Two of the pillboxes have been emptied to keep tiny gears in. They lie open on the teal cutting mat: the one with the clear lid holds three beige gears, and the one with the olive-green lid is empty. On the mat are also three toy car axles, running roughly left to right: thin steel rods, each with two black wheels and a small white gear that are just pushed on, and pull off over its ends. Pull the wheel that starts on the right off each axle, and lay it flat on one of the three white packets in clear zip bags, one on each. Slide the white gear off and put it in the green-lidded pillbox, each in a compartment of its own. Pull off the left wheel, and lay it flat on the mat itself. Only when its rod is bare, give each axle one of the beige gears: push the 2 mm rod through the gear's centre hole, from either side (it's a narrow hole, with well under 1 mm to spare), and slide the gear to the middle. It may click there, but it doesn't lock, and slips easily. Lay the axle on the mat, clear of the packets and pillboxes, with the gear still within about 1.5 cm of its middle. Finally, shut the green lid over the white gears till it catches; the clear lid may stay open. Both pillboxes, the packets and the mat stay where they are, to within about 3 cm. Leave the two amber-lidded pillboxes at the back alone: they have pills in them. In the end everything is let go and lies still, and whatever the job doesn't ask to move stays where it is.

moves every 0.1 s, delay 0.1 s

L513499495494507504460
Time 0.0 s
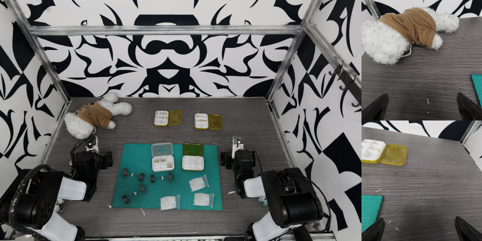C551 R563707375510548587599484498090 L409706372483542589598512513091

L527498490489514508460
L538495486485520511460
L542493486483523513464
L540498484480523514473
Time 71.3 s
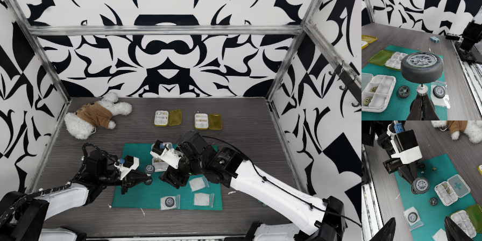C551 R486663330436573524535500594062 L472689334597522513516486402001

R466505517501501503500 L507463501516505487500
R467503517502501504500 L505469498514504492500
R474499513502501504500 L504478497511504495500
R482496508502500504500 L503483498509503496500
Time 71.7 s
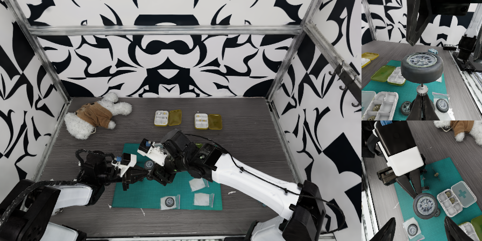C551 R477667334436574523535501594062 L474683336599510512513492401001

R489493505502500503500 L503485498508503497500
R490492505502500503500 L502487499507502497500
R491493505502500503500 L502491499505501498500
R492495504 L501494501504500499500
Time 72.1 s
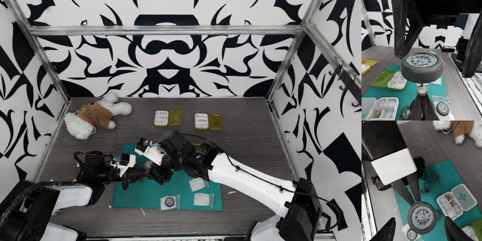C551 R475667334436573524535500594062 L474680335599507510510497401001

R493497503 L501497501
R495499502
R497500501
L500501502
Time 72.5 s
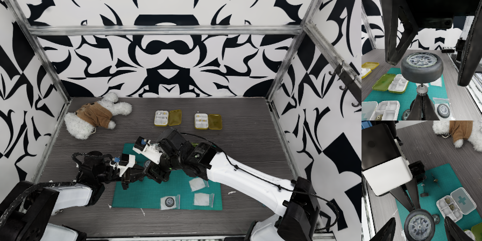C551 R473666335434571524535500594062 L475679335599506510510500400001

L500501502
L500501502
L500501502
L500501502
L500501501
L500502501
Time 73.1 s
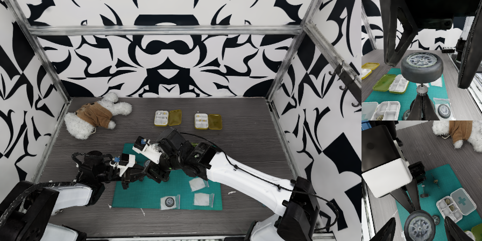C551 R473666335434571525535500594062 L475678335599506510510500400001

L500502501
hold
hold
R500501499499500500469
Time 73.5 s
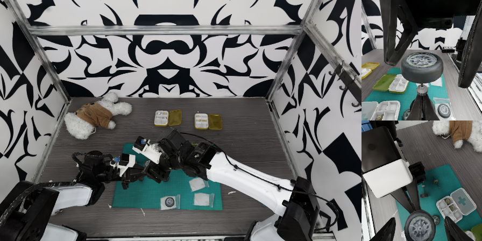C551 R473666335434571525535500594062 L475679335599506510510500400001

R500501499499500500469
R500500500500500500483
R501501500500500499494
R501500500500500499494
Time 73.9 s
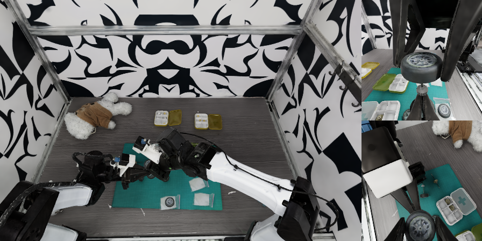C551 R473666335434571525535500594038 L475679335599506510510500400001

R501500500500500500494
R500495500500500500504
R500489500
R500484500
R500480500
R504484515500501500500
R509490530500503499500
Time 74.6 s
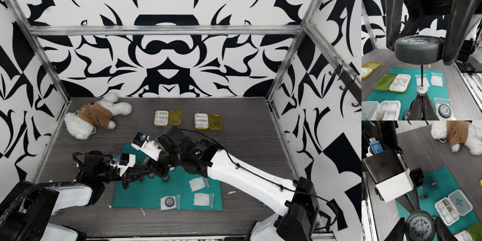C551 R472660336433570526536499593038 L475679335599506511511500401001

R521508535499504498500
R531521533498505497500
R538536513498503498500
R540547498499501499500
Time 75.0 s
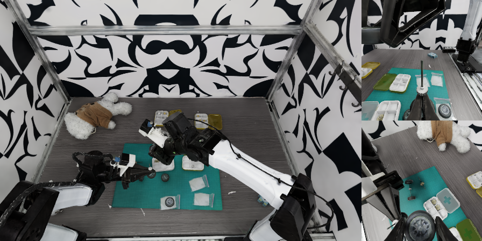C551 R478662348437571531544500590038 L475679335599506511511500401001

R542548489501501501500
R540538490504501503500
R538533494506502505500
R537534496506502505500
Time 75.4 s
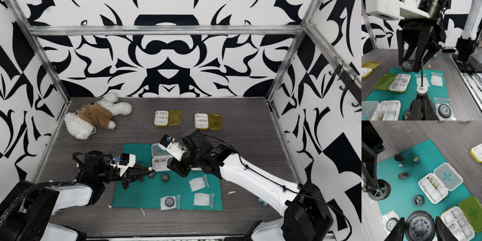C551 R494681345442575530548502588038 L475679335599507511511500401001

R537538495505502505500
R537539495505502504500
R537539494505502504500
R537539495506501504500
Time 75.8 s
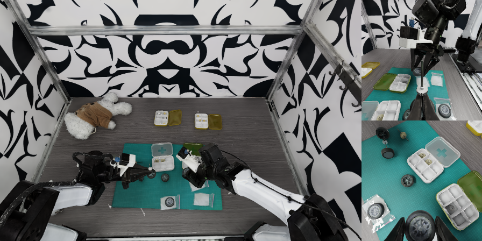C551 R509697342444575534554502584038 L475679335599507511511500401001

R528535496506500504500
R519531497506498504500
R506521500506497504500
R500517501506496504500
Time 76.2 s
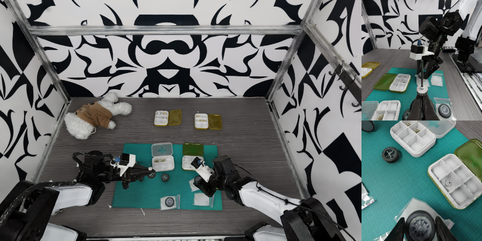C551 R519711341445575537559502581038 L475679335599507511511500401001

R498514501505496503500
R498514501504497503500
R498509500503497502500
R499505499503497502500
